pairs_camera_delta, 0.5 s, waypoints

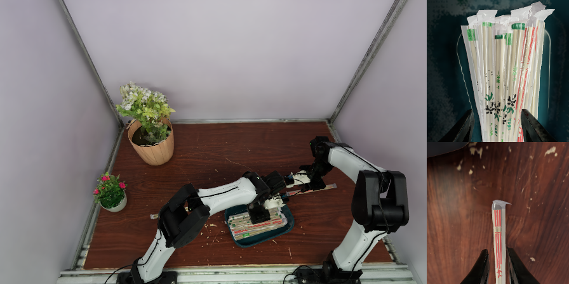R 368 187 929, -16 65 74, -18 -76 63, 19. L 166 273 858, 17 59 79, 22 76 -62, 52. Camera 896, -1 -62 -78

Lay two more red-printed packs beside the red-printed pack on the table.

R: position x=+0 y=+0 z=+0 rotation rx=+0.0 ry=+0.0 rz=+0.0 grip=-1 | L: position x=-2 y=+4 z=+2 rotation rx=-0.2 ry=-0.1 rz=+0.1 grip=-1
